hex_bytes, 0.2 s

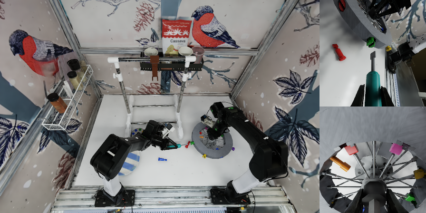R 330 763 393, -1 100 1, 80 0 60, 32. L 102 781 338, 93 32 -16, 14 -73 -67, 21. Camera 894, 1 77 63, 100 -1 0

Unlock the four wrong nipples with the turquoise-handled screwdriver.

7E282C8008027FE65CFFF81C7F180B8C781D9ADFFF
